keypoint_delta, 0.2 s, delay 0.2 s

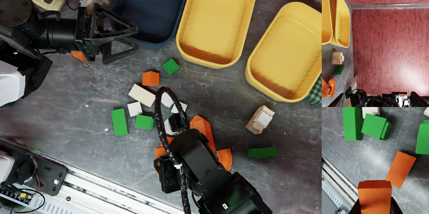R 21 657 -26, -45 88 17, 89 42 19, 30. L -42 510 202, 100 0 -5, 0 -100 2, 81. Camera 743, 2 99 15, 100 -2 0

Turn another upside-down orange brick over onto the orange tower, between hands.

R565479536443395548375375554 L512508489498494485498503486
